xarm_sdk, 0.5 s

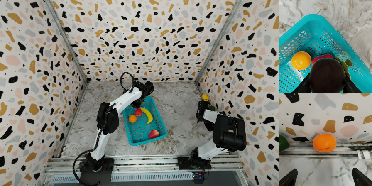R 243 -512 67, -1 -79 -62, -100 0 1, 94. L 370 66 146, 29 22 -93, 87 -47 16, 48. Camera -125 59 857, 64 -3 -76, -2 -100 2
right.set_servo_cartesian([243.2, -512.0, 66.7, 178.6, -52.0, -88.9])
right.set_gripper_position(850)
left.set_servo_cartesian([369.9, 66.1, 146.0, 170.1, -19.1, 64.8])
left.set_gripper_position(432)

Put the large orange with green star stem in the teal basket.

left.set_servo_cartesian([330.1, 2.1, 61.2, 174.9, -15.6, 63.9])
left.set_gripper_position(389)
